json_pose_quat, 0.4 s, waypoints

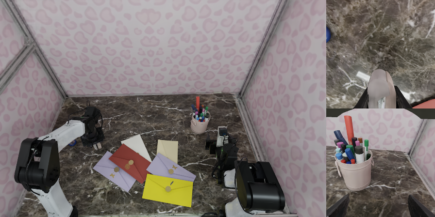R 368 -332 115, 97 -7 -25, -4 -99 9, 91. L 380 285 58, 22 13 -97, 44 -90 -2, 34. Camera -106 -57 917, 63 -1 -78, -2 -100 0
{"right": {"position": [0.368, -0.332, 0.115], "rotation": [0.050, 0.789, 0.011, 0.612], "gripper": 0.091}, "left": {"position": [0.380, 0.285, 0.058], "rotation": [0.041, -0.966, -0.224, -0.122], "gripper": 0.034}}

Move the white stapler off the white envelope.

{"left": {"position": [0.382, 0.286, 0.023], "rotation": [0.027, -0.969, -0.209, -0.129], "gripper": 0.031}}
